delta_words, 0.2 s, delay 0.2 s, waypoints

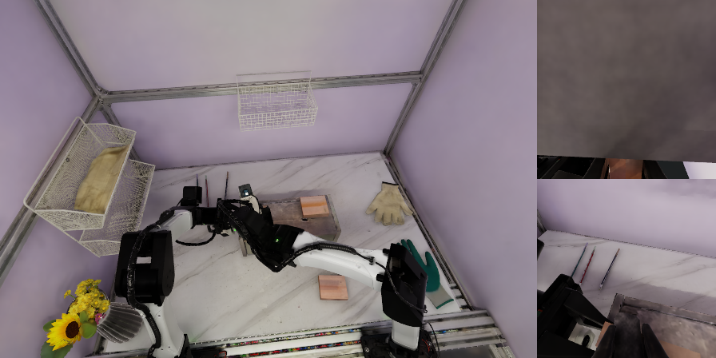R -71 652 416, -26 43 87, 95 -6 31, 22. L -89 709 418, 100 3 2, -2 2 100, 20. Camera 882, -1 78 63, 100 2 0

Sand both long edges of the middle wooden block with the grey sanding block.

R left 8 down 13 near 3 tipnear 1 ccw 2 tipleft 2 close 22 L right 0 ccw 1 close 20
